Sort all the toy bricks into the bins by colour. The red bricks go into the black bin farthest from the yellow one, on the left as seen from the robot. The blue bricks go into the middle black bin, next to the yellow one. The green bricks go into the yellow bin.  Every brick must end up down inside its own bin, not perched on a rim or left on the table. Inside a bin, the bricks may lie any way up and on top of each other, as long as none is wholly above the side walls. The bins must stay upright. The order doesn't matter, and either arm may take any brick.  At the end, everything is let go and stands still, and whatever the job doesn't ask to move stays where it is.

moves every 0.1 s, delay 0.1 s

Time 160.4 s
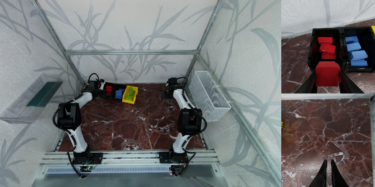C550 R565687393499589546600500503008 L420695414513571569597506475042

L505494508
L506493504
L506493503
L506494502
L506494502
L506494502
L506494502
L506494502
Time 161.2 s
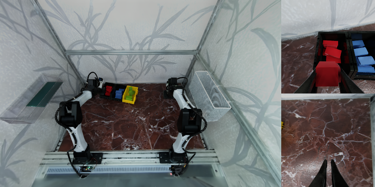C550 R565687393499589546600500503008 L417695419511570571598506479042

L504494502
L502494502
L500495502
L500495502
L500495502
L500496501
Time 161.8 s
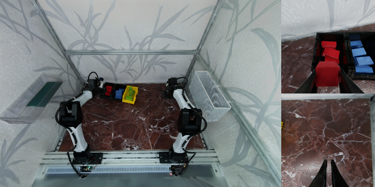C550 R565687393499589546600500503008 L418694420512570571597506478042

L500497501
L499498500
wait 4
L500510500497500500490
L501522500494500500490
L503539500490500500490
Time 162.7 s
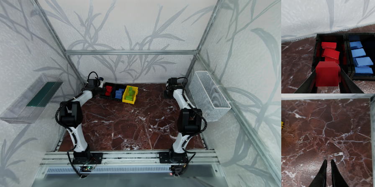C550 R565687393499589546600500503008 L418694420512569572597506478042

L505558498485501500490
L504563494484501500490
L504557490485501500490
L503539490489500500514
L503528492492500500513
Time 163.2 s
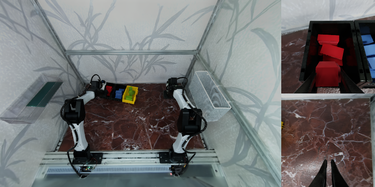C550 R565687393499589546600500503008 L418707421512575565597503477043

L503523493493500500511
L503523493493501501500
R500500500500500500540 L502500495498501501500
R500500500500500500540 L502477497503500501500
R500500500500500500540 L502461494504500501500
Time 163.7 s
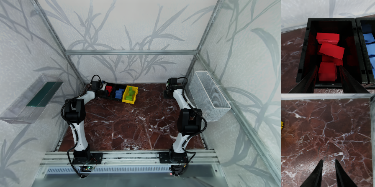C550 R565687393499589546600500503037 L419708421512576564597503477054

R500500500500500500540 L501446491505499501500
R500500500500500500535 L502454467497497501500
R500500500500500500515 L503471444489495501500
L504491417479493501537
L504507398472492502537
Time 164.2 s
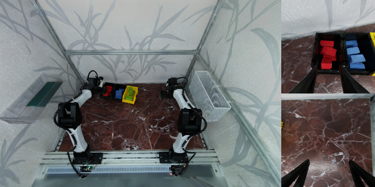C550 R565687393499589546600500503090 L420689414512573568598503479063

L501509392471491503520
L499504391473491504500
L498500396478493505500
L499500401482495505500
L498523427481497504500
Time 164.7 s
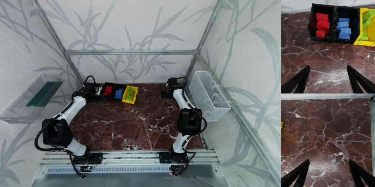C550 R565687393499589546600500503090 L423682379507585552599500485090

L497544452479498504500
L494547474481498504500
L495539481484499504500
L495524484489499504500
L496516486492499503500
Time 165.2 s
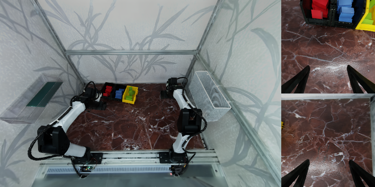C550 R565687393499589546600500503090 L424688366506591542599500486090

L496516486492499503500
L496516486492499503500
L496514487493499503500
L497511491495500502500
L498507495497500501500
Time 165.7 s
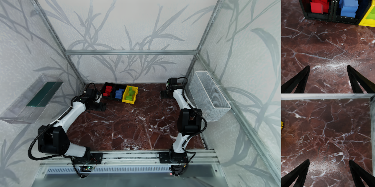C550 R565687393499589546600500503090 L423690364504593538599501487090

L499504498
hold
hold
hold
hold
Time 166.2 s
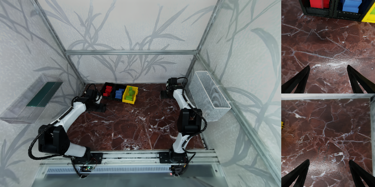C550 R565687393499589546600500503090 L423692363503593535599501487090

hold
hold
hold
hold
hold
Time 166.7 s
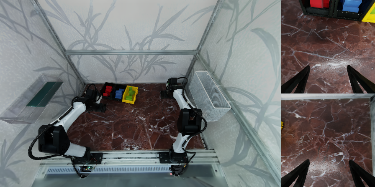C550 R565687393499589546600500503090 L423692362503594535599501487090

hold
hold
hold
hold
hold
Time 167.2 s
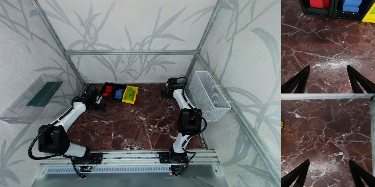C550 R565687393499589546600500503090 L423692362503594535599501487090

done
